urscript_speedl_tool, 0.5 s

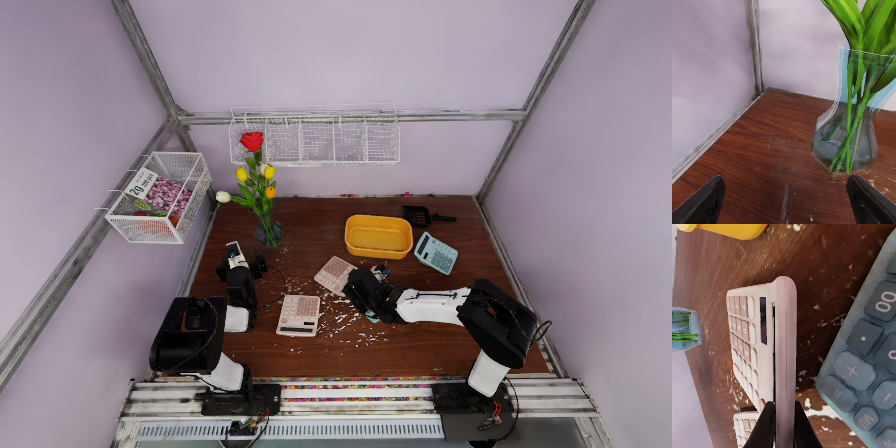R 38 833 420, -41 70 59, 57 69 -44, 14. L -306 760 498, -33 17 93, 94 -1 34, 92. Camera 886, 0 77 64, 100 0 0

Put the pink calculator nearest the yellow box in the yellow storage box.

speedl(in_tool([0.176, -0.074, -0.061, 0.06, -0.22, -0.41]), a=5) # right
rq_move(255) # right
speedl(in_tool([0.000, 0.000, 0.000, 0.00, 0.00, 0.00]), a=5) # left
rq_move(0) # left
